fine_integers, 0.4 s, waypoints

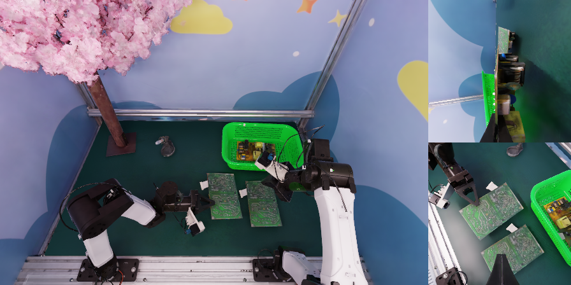R 204 -225 279, 35 57 -74, 87 -50 3, 0. L 212 -56 93, 11 -97 -22, -4 22 -97, 2. Camera -125 -54 879, 63 -1 -77, 0 -100 1
20360,-22504,27887,-22939,-13399,-9005,0,21192,-5631,9280,-1532,24030,-19133,249

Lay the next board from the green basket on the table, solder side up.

20199,-22098,28147,-22640,-13129,-9052,0,20384,-5437,6503,-397,24554,-19133,0
